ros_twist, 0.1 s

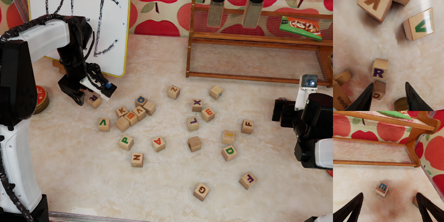R 390 -340 88, 90 -18 -39, -13 -98 16, 95. L 394 283 59, -2 1 -100, -93 36 2, 52. Camera -119 4 712, 58 4 -81, 7 -100 1

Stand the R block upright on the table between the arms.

right_twist: {linear: {x: 0.000, y: 0.000, z: 0.000}, angular: {x: 0.00, y: 0.00, z: 0.00}}
right_gripper: {position: 0.095}
left_twist: {linear: {x: -0.007, y: 0.004, z: -0.002}, angular: {x: 0.00, y: 0.00, z: 0.00}}
left_gripper: {position: 0.052}
